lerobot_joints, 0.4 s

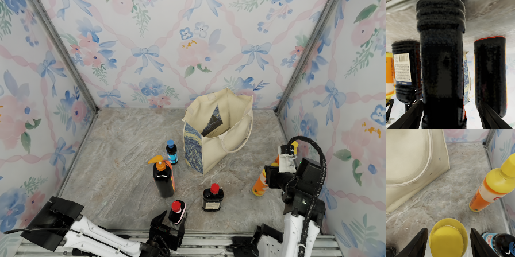R joints -27 38 48 -50 -21 -17, 222 -351 223, 78 0 -62, -1 -100 -1, 52. L joints -107 90 47 -44 -67 96, 74 21 112, 86 -29 -41, 33 94 3, 70. Camera -112 -52 856, 64 1 -77, 1 -100 0
{"right_j1.pos": -26.5, "right_j2.pos": 38.3, "right_j3.pos": 47.6, "right_j4.pos": -50.3, "right_j5.pos": -21.0, "right_j6.pos": -16.6, "right_grip.pos": 56, "left_j1.pos": -106.6, "left_j2.pos": 89.6, "left_j3.pos": 47.4, "left_j4.pos": -43.5, "left_j5.pos": -66.7, "left_j6.pos": 96.1, "left_grip.pos": 76}

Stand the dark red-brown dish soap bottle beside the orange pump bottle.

{"right_j1.pos": -31.5, "right_j2.pos": 37.0, "right_j3.pos": 51.2, "right_j4.pos": -56.5, "right_j5.pos": -24.8, "right_j6.pos": -20.2, "right_grip.pos": 57, "left_j1.pos": -105.6, "left_j2.pos": 89.6, "left_j3.pos": 46.3, "left_j4.pos": -37.6, "left_j5.pos": -66.4, "left_j6.pos": 100.4, "left_grip.pos": 30}
